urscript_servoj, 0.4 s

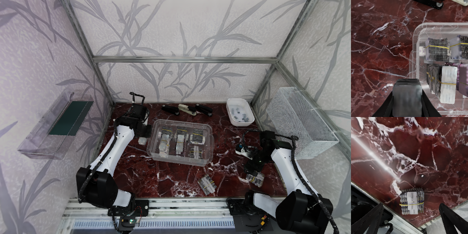R joints -14 66 50 -70 -4 -62, 181 -332 105, 9 6 -99, 75 -66 3, 92. L joints -12 83 75 -57 -3 -5, 337 236 186, 43 -6 -90, -13 -99 0, 37. Camera -120 76 883, 63 -1 -77, -1 -100 1
servoj([-0.2404, 1.1605, 0.8707, -1.2165, -0.0726, -1.0834]) # right
rq_move(3) # right
servoj([-0.2109, 1.4454, 1.3171, -0.9951, -0.0470, -0.0805]) # left
rq_move(154) # left

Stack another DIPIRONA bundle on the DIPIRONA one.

servoj([-0.4583, 1.1553, 0.8094, -1.2033, -0.0777, -1.4395]) # right
rq_move(2) # right
rq_move(191) # left
